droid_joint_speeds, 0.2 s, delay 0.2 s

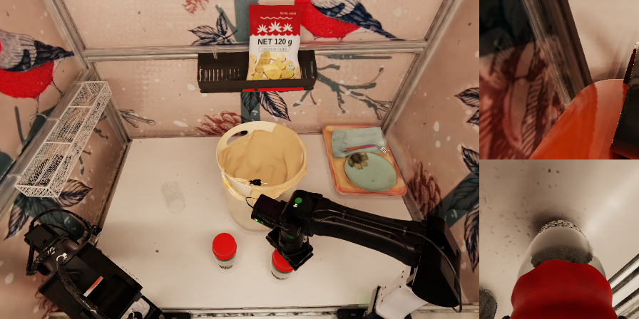R joints 58 92 75 -72 1 111, 150 -67 137, 0 0 -100, -79 -62 0, 63. L joints 58 79 40 -26 -3 80, 151 562 64, 16 39 -91, -34 -84 -42, 15. Camera -125 50 876, 64 1 -77, -1 -100 -2

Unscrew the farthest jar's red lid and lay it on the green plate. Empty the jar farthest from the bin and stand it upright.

[0.03, -0.42, 0.20, -0.29, 0.02, 0.02, 0.44, -0.09, -0.53, 0.19, -0.75, 0.00, -0.10, 0.84]
